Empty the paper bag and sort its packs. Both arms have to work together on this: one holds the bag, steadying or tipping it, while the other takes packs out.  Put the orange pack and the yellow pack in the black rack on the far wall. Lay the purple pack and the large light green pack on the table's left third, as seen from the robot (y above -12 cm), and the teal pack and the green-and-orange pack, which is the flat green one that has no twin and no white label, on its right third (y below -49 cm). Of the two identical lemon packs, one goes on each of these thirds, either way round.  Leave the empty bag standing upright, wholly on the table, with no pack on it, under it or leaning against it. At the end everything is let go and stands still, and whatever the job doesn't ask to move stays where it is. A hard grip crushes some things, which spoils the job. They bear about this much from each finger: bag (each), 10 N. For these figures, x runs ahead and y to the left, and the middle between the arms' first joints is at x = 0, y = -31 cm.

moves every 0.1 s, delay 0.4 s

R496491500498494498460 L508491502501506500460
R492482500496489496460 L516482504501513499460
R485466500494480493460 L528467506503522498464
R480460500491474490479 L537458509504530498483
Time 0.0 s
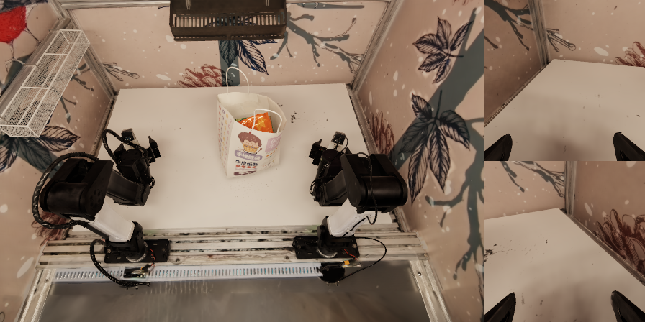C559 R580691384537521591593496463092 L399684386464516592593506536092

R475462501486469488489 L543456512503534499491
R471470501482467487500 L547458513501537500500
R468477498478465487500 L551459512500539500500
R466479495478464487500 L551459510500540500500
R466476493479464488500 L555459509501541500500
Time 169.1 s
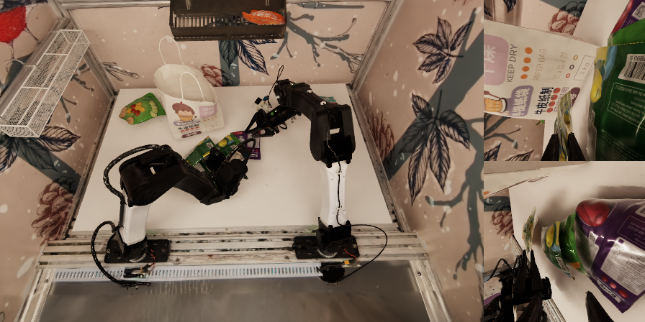C559 R502689396420558485555581520041 L471693382469515594535593496010

L451492494488520516500
L446504497489521514500
L449508498489523512500
R499503495502500503500 L452510500490523509500
R499507489504501506500 L457509502492524506500
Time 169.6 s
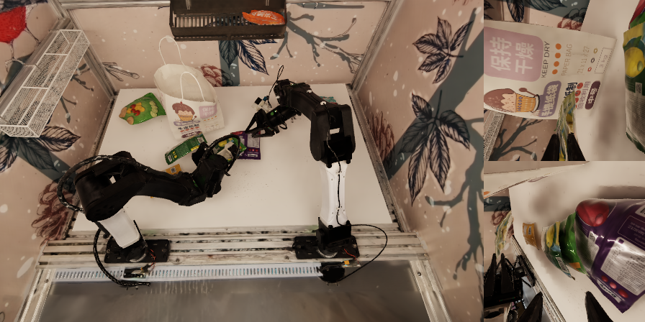C559 R502689396420558485555581520041 L461680378480519596523596486009

R498511480507503511500 L460514505492524505500
R497503478512505515500 L462519506492524505500
R495492484518506519500 L466521510493524503500
R493488491522506521500 L469520513495524501500
R487488500520505518500 L472518516497524500500
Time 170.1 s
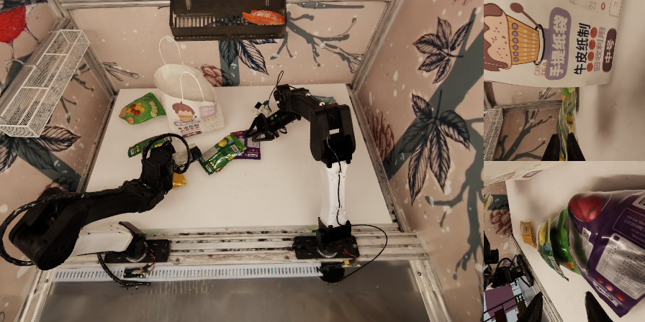C559 R503695392419556484554582517041 L431679379490527596512596475009

R482490504517504514500 L473511520501523499500
R478487511514503510500 L477502524506522498500
R476486509511501507500 L479496528509520499500
R477485509509501505500 L489501525510518500500
R480489507507501504500 L496508521509515501500
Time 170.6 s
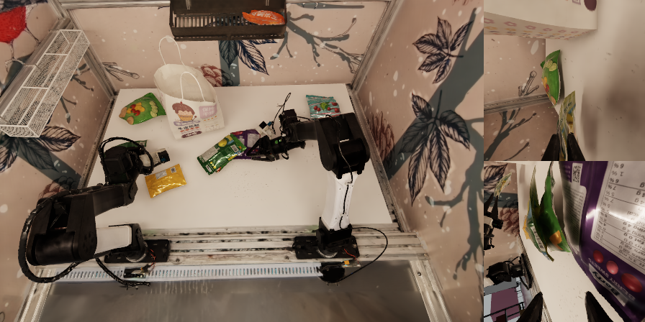C559 R502703380411544493542588521041 L404691382497542591509590458009

R483493505505502503500 L502510516508512501500
R486496504503502501500 L503512511506510500500
R490498504502502500500 L503511507504508499500
R492500505502502500500 L503513504501506498500
R495500506502503500500 L505512500499505498500
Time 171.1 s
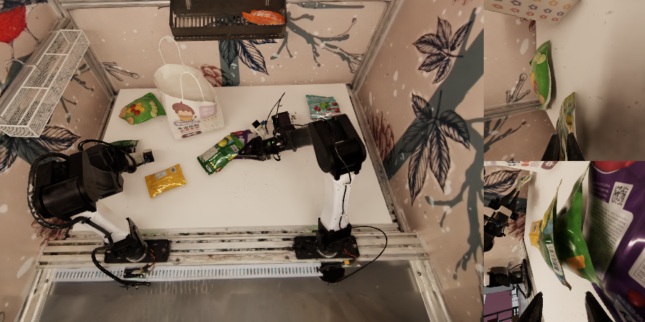C559 R494702381408539497536589529041 L392698389508542590507590457009

R497500507503503499500 L506511498498504498500
R498499506503503499500 L506511497498504497500
R499500505503502499500 L506510497498504497500
R499499505503502499500 L506510497498504497500
R499499505503502499500 L506510496498504497500
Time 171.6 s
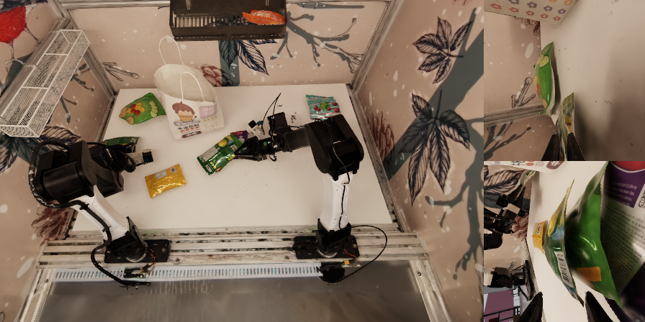C559 R491702381407537497535589528041 L391700392511537592504592462009

R499499504503502500500 L507510496497503497500
R499499503 L507509497497503497500
L506509497497502497500
L506509496497502497500
L505508496496501497500
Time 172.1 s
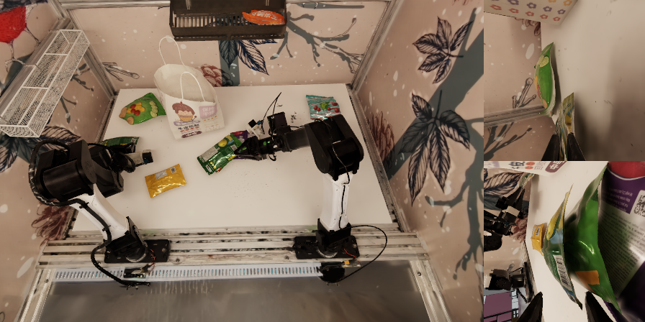C559 R491702382407538498536589529041 L391700392512536592503593463009

L504507496496501498500
L502507496497500498500
L501505497497500499500
L501504497
L501504498
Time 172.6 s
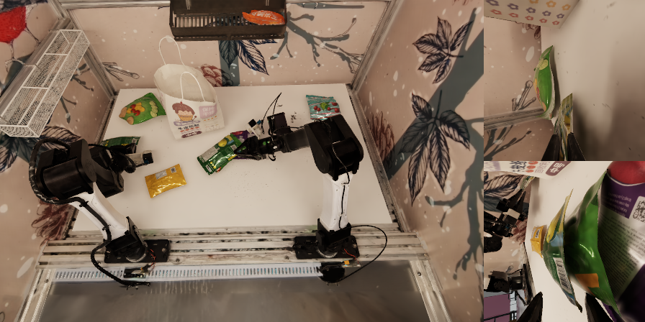C559 R491702382407538500536588530041 L391701392514536592503593463009

L500502498
hold
hold
hold
hold
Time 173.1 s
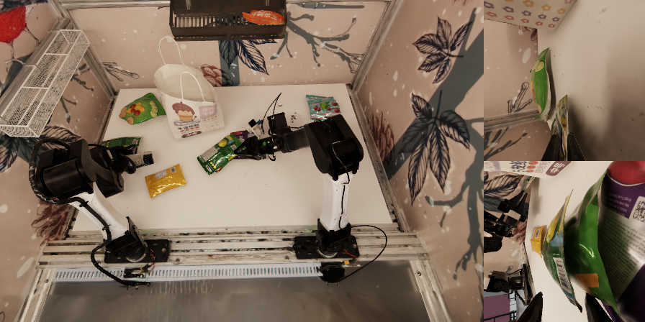C559 R491702382407538500536588530041 L392702391515538591504592461009

L498499500
L498499500
L498499500
hold
L499498501
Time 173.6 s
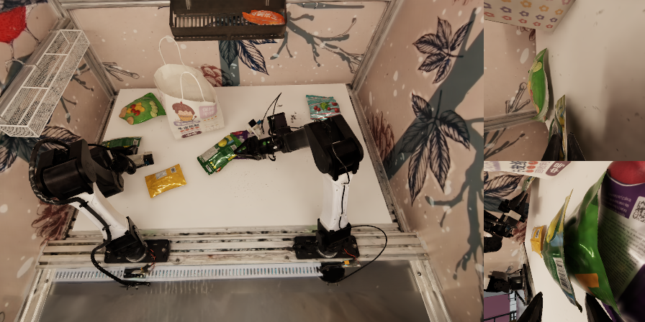C559 R491702382407538500536588530041 L392703391516539591504591460009

L499498501
L499498501
R500498500500500500495 L500498501
R500498500500500500495 L502498501
R499498500500499500494 L505498501
R499498500500499500494 L508498502
R499498500500499500494 L507498502
R499497500500499500494 L508498502
R499497501500499500494 L510498502
R499496501501500500494 L510497502
R499496502501500501494 L510497502
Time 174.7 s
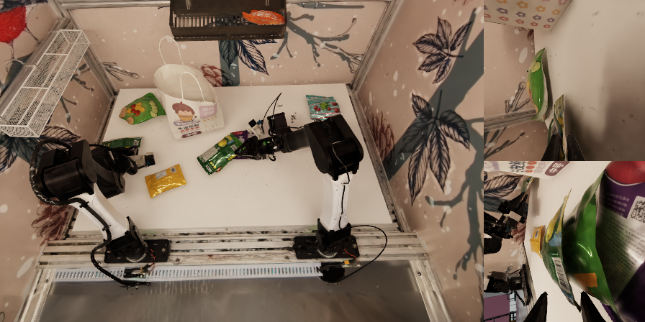C559 R491702382408538500536588530031 L393703391514540591503591459009

R499497502501500501494 L510498502
R499498502501500501494 L510497502501501497500
R499498502501500501494 L510497502502501497500
R499498501501500501494 L507497502502501498500
R499498501501500501495 L506497502
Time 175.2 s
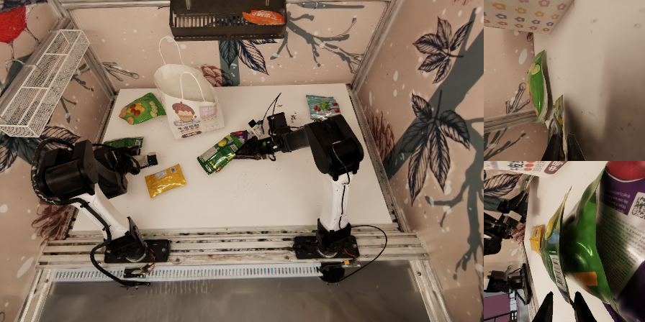C559 R491702382408539499537588529020 L395703391513540591503591459009

L504497502
L504497502
L504497503
L503497503
L502497502
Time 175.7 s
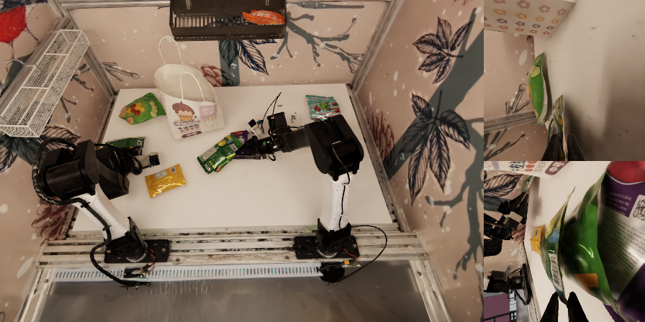C559 R491702382408538500537588530011 L396703391513540591503591459009

L501498502
L501498502
L500497502
L500497501
L500497501
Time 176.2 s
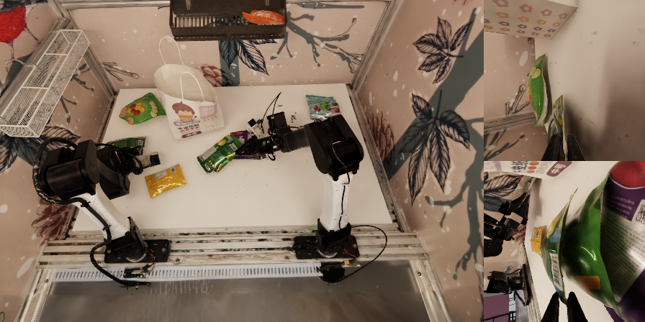C559 R490701383407538500536588530010 L397703391513539591505591460009

L500497501
L500497501
L500497501
L499498501
L499498501
L499498501
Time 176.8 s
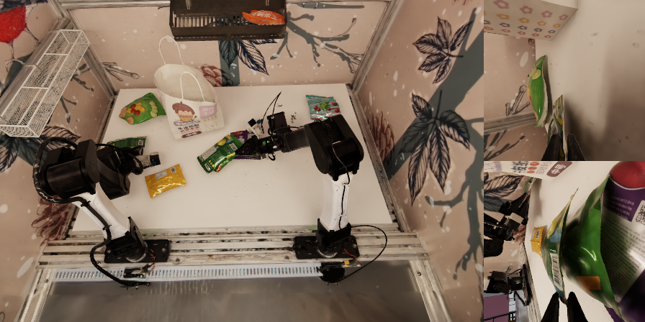C559 R490701383407538500536588530010 L398703391514539591505592460009

L499498501
L499498501
L499498501
L499498501
L499498501
L499498501
L500498501
L500498501500500500535
L499498501500500500535
L499498501500500500520
L499497502
L500497502
L499496502
R501498500 L499496502
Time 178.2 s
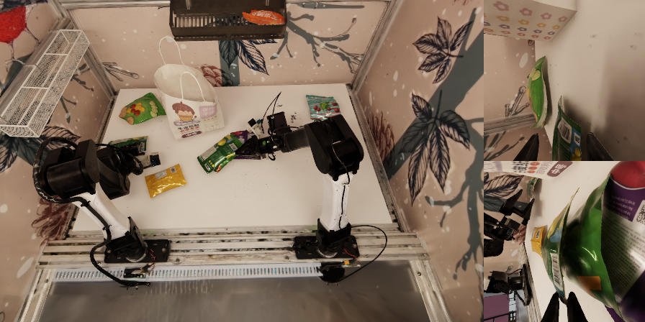C559 R490701383407538500536588530010 L398704391515539591505591460044

R502496501499500501500 L499497502
R503491501499500502500 L499498501
R504487501499500504500
R508482502499501507500 L499499494
R513478503499503509500 L499499489
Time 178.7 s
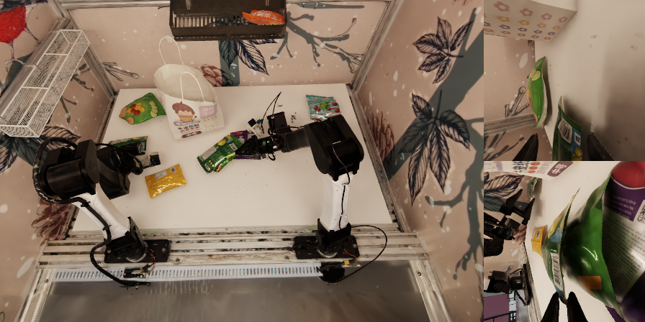C559 R490701382407537500536588531010 L398703391515539591505591460044

R517475504499505512500 L498496479
R518472505500507514500 L497496469498500500500
R516473506500506514500 L500485469494503500500
R513474507501506513500 L504475473491505500500
R509476508503504511500 L507477476488506499500
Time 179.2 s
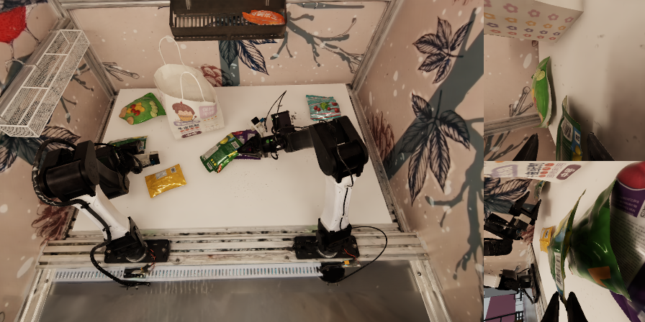C559 R493697382405532501531591528010 L397701391515538591504592462044

R507480507503503508500 L508488478484505497500
R504485507504502505500 L507506480481504495500
R502490506503502503500 L507515481481503495500
R501494505503502502500 L505519485485502495500
R501497505 L503518489489501496500
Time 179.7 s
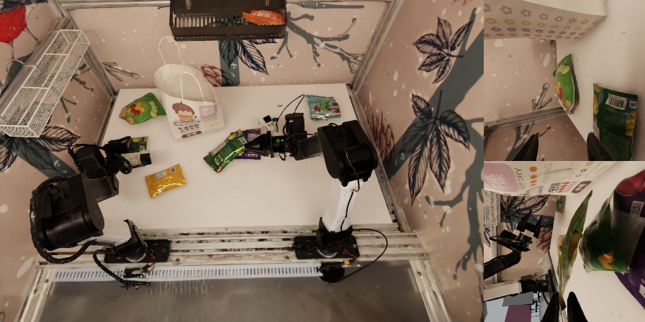C559 R499690382402519508520595522010 L396684383516534593497594466044

R501497505 L502516493492500497500
R501498505 L501511495495500497500
R501499504 L500509497496500498500
R501500503 L500507497497500498500
R500501503 L500506498497500499500
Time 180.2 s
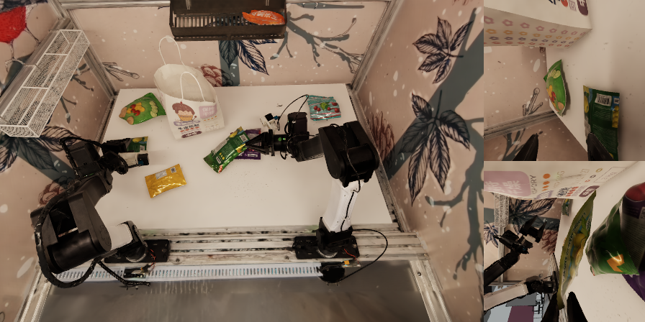C559 R500687383402515509517596523010 L398683379520545587498589455044

R500502502 L500505499
R500502502 L499504500
R500502501 L499502500
R500502501
R500503501
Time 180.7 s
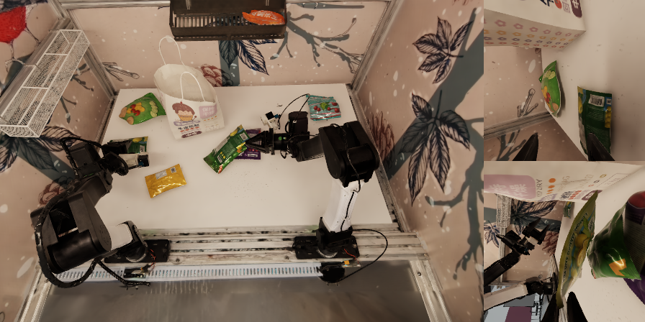C559 R500686384401514510516595525010 L398685378520547586499588452044

R500502501
R500502501
R500502501
R500502501
R500502501
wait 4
R507503495496502498500
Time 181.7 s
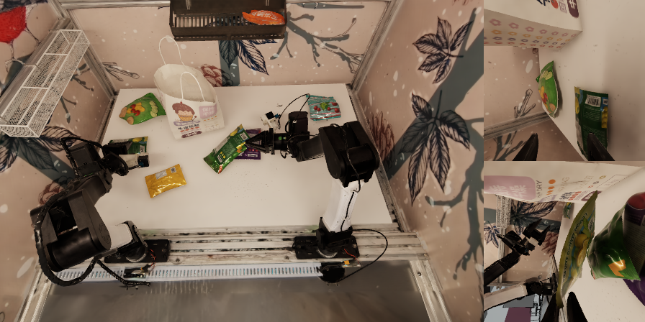C559 R500686384402514511516595525010 L398686378520548585499587451044

R513504490493505497500
R523505481488509495500
R530503475486511495500
R537502476485514495500
R541506478484516495500
R546510485485519496500
R549513489486521497500
R551514494488523498500
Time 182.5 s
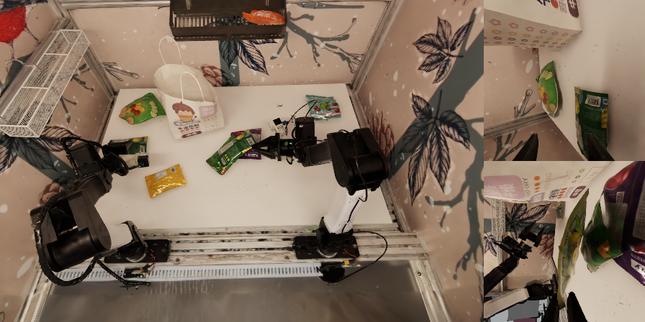C559 R507688379404520518522597514010 L398686378520548585499587451044

R552514497489523499500
R552514503490524500500
R551513509490524500500
R548512518492524500500
R545510525493524499500
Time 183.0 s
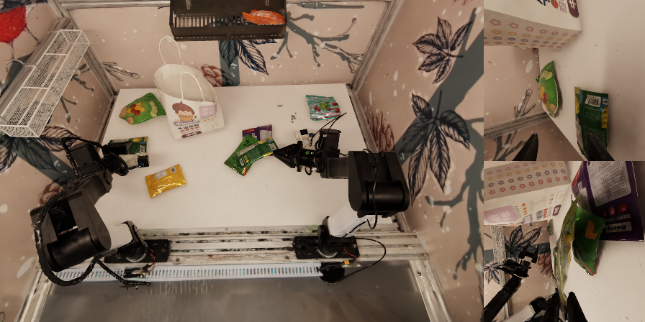C559 R527690374412527540527596493010 L398686378520548585499587451044

R543509532494524499500
R542509539495525499500
R543505545497525499500
R545501548498525498500
R542502545499523498500
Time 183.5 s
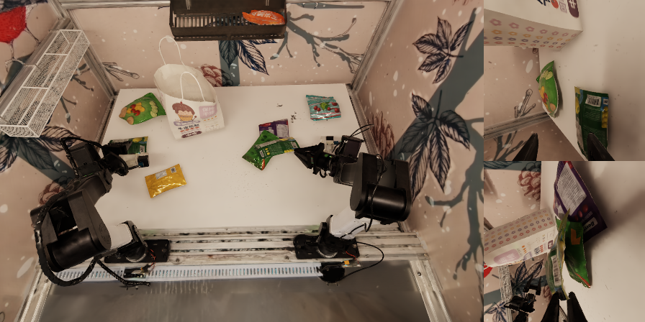C559 R546694380429532562522595476010 L398685378520548585499587451044

R538504541500520497500
R528506532501515497500
R522506525501511497500
R518503519502509497500
R515501516502507497500
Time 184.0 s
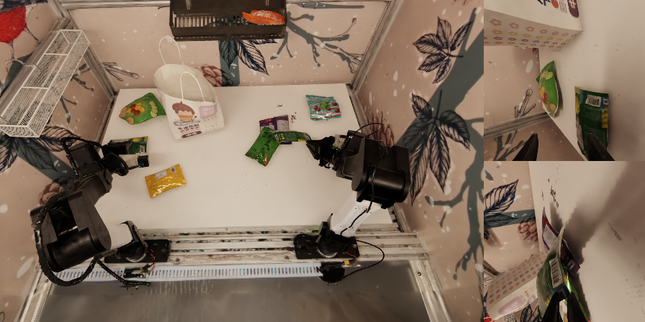C559 R560700393449540576515592463010 L398685378520548585499587451044

R512499512502506498500
R509498510502504498500
R508497508502504499500
R507497507502503499500
R507497507502503499500
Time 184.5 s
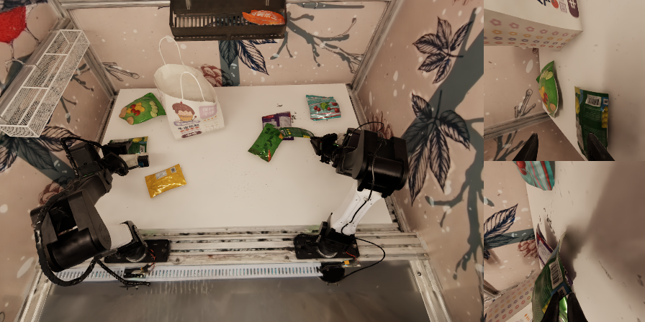C559 R565703399457541580513591460010 L398685378520548585499587451044

R506497507502502499500
R505497506
R504497504
R502497502
R501497502
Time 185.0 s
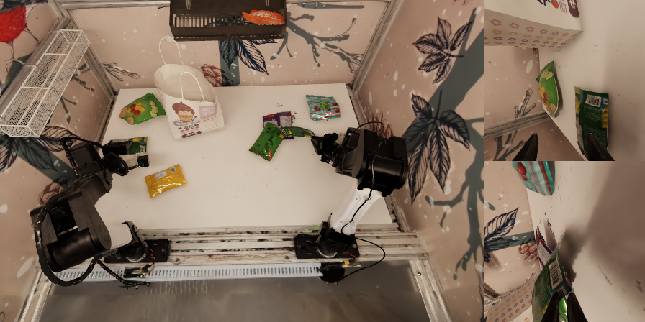C559 R566703400458541581513591460010 L398685378520548585499587451044

R500497501
R500498501
hold
hold
hold
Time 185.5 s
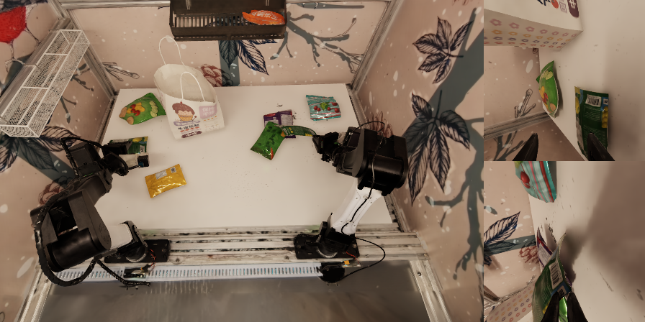C559 R567703402460541582513591460010 L398685378520548585499587451044

hold
R499492499502500501500
R500486498503501503500
R501474496506501506500
R502464493509502508500
R502455488511501510500
R500453483511500511500
R503463469508499508500
R506474455504499504500
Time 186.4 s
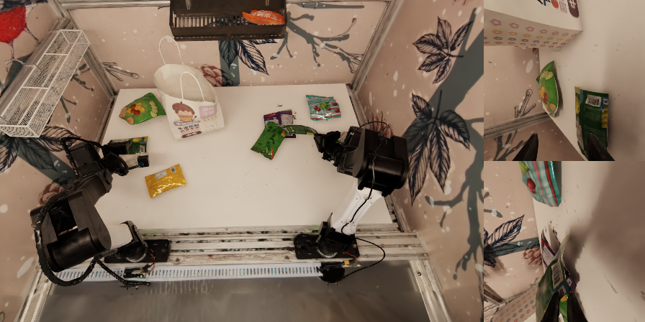C559 R569700402462539584509592462010 L398685378520548585499587451044

R508487443499499501500
R508496439496497499500
R504509439493496499500
R500519440490494499500
R491531447489492500500
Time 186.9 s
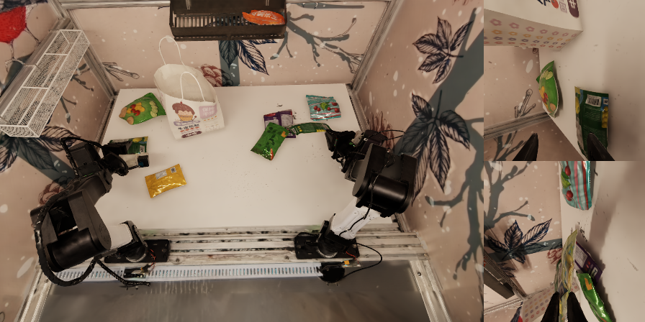C559 R576686394466526591501596473010 L398685378520548585499587451044

R486538454489491500500
R480545462489491500500
R478546467490491500500
R477542472491492501500
R479538476492492502500
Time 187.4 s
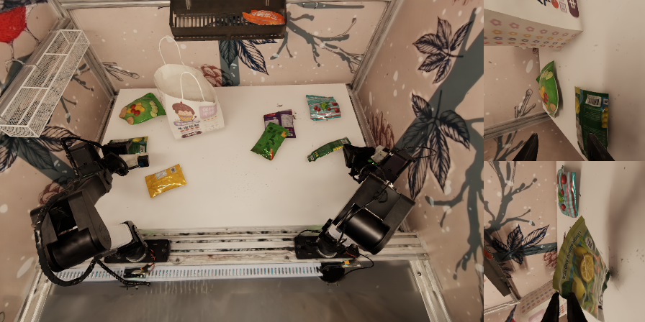C559 R586684375473530591507595471010 L398685378520548585499587451044

R481530480494493503500
R481525482495494503500
R480518485496495504500
R480513487496495505500
R481511489496496506500
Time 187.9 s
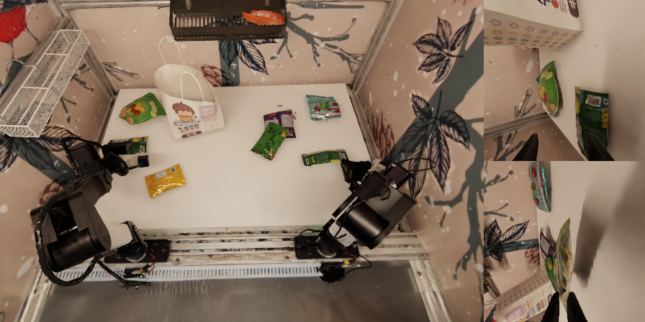C559 R586696367472539588515592464010 L398685378520548585499587451044

R482510490496496507500
R483509490497497507500
R483509490497497507500
R484508491497497507500
R488504494498497506500
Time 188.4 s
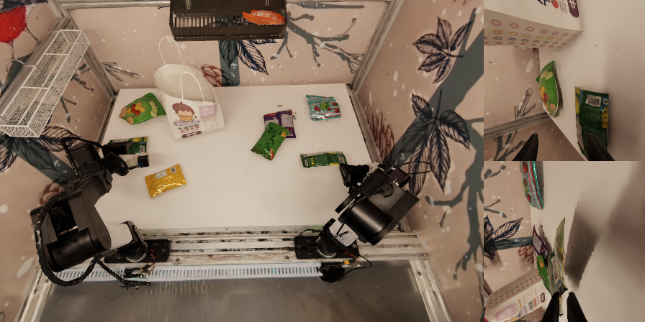C559 R585699366471541587518591463010 L398685378520548585499587451044

R493500498499498503500
R496500499
hold
hold
hold
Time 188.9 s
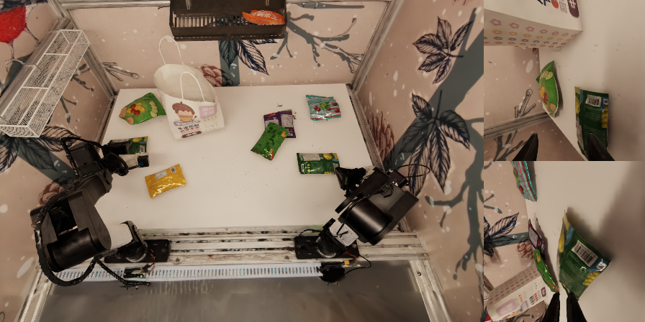C559 R582701363467542585514591460009 L398685378520548585499587451044

hold
R498491505501497500540
R495483509500494500540
R488472520501486500539
R483463530501480499519
R473474537501474500509
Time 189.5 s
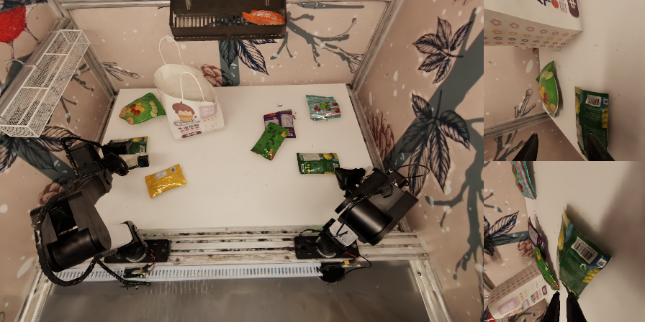C559 R581701363466542584513591460018 L398685378520548585499587451044

R464491538499471501500
R459505537498469502500
R459506538499468501500
R461502541502468500500
R460501541503468500500
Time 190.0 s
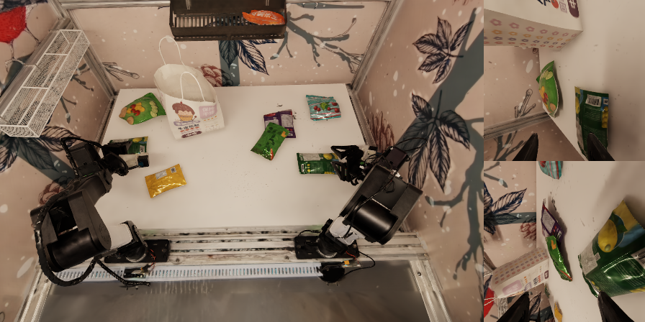C559 R575690374448541575524591467066 L398685378520548585499587451044

R460509530502472501500
R460516520501476501500
R467520509500483502500
R473519506500488502500
R482513505501492502500
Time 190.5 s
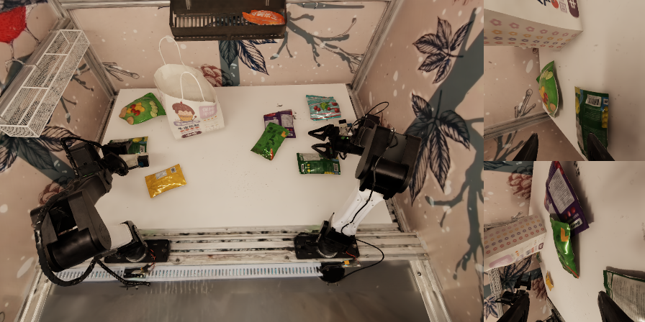C559 R559692393421541547536591481066 L398685378520548585499587451044

R487509506502495502500
R493505506502497501500
R496503506
R498502505
R499502504
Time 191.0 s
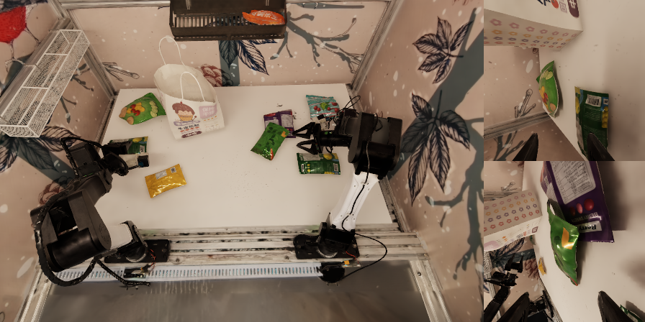C559 R547699396413540530538592489066 L398685378520548585499587451044

R499502504
R498502504
R498502503
R498501501
hold
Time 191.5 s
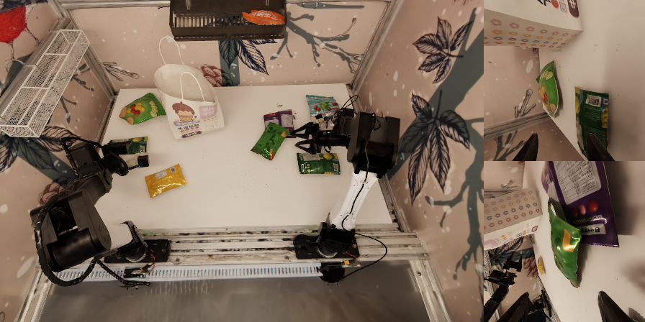C559 R546699397413539529538592491066 L398685378520548585499587451044

hold
hold
hold
hold
R497503500501499500500
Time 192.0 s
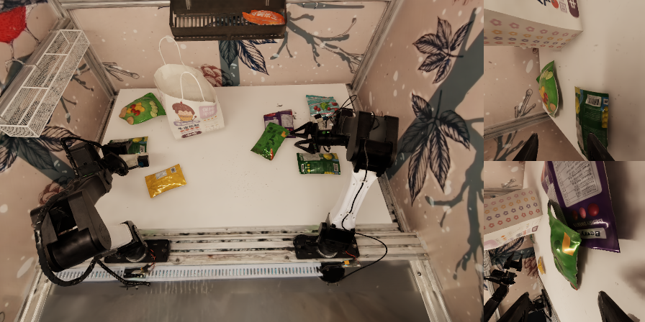C559 R545700398412538529538592491066 L398685378520548585499587451044

R494505500503498499500
R488509500506497498500
R484511499508496497500
R482514498508497497500
R482514499507498497500
R483511502505499498500
R484507506503501498500
R484506508501502498500
R483507507499503498500
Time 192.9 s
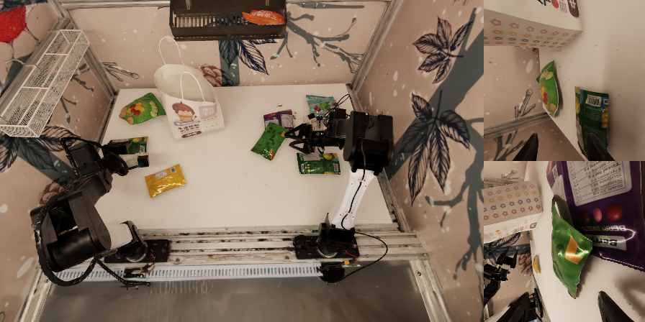C559 R540702398411537527539592501066 L398685378520548585499587451044

R486508506498503497500
R489509506498504497500
R494509505498504497500
R496509504498504497500
R499508503498504497500
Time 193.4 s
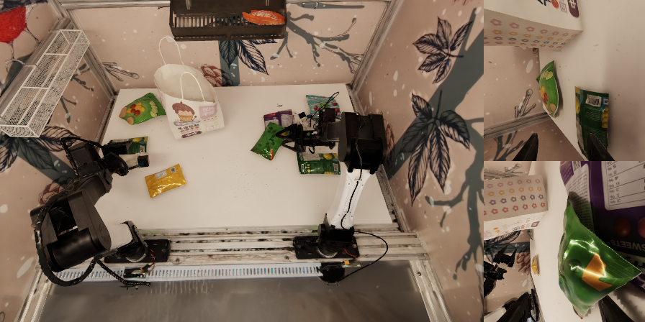C559 R531703400410535526538592507066 L398685378520548585499587451044

R501508501499504497500
R503508501499503497500
R503508500499503497500
R503508500499503497500
R503508500499503497500
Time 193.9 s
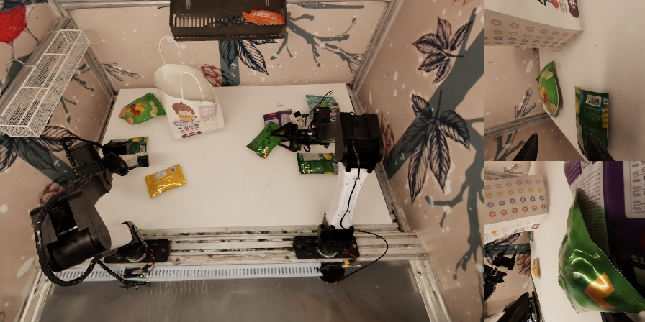C559 R528703401410535526538592506066 L398685378520548585499587451044

R503507500499503497500
R502504500499502498500
R501502501
hold
hold
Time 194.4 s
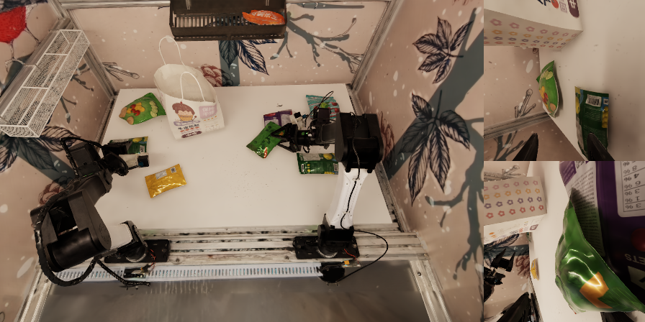C559 R528704401411536528539592505066 L398685378520548585499587451044

hold
hold
R500499499500500500495
R500499499500500500495
R500499500500500500494
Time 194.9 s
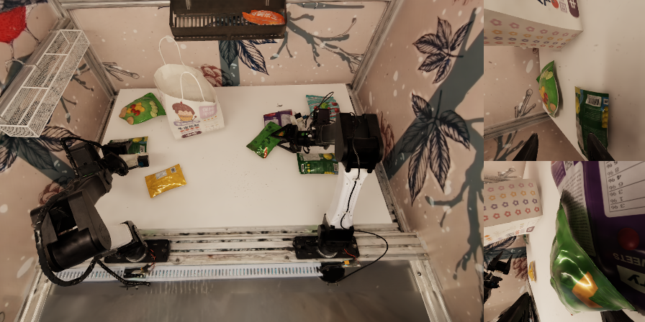C559 R528705401412538529541591504066 L398685378520548585499587451044

R500498500500500500494
R500498500500500500494
R500498500500500500494
R500498500500500500494
R500498501500500500494
R500498500500500500494
